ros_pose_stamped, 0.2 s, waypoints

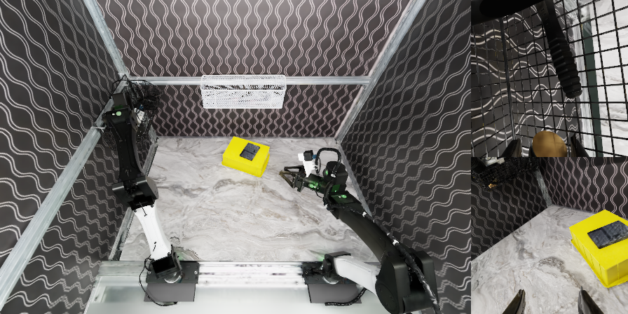R 318 -135 257, 55 81 -20, 73 -59 -35, 44. L 484 523 300, 45 46 -77, -7 -84 -54, 40. Camera -125 58 902, 62 1 -78, 1 -100 0
right_pose: {position: {x: 0.3183, y: -0.1346, z: 0.2569}, orientation: {x: -0.739, y: -0.230, z: -0.498, w: 0.392}}
right_gripper: {position: 0.0438}
left_pose: {position: {x: 0.4836, y: 0.5230, z: 0.3003}, orientation: {x: -0.935, y: 0.099, z: -0.210, w: 0.269}}
left_gripper: {position: 0.0398}

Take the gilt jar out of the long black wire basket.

right_gripper: {position: 0.0445}
left_pose: {position: {x: 0.4820, y: 0.5199, z: 0.3000}, orientation: {x: -0.935, y: 0.092, z: -0.208, w: 0.271}}
left_gripper: {position: 0.0324}
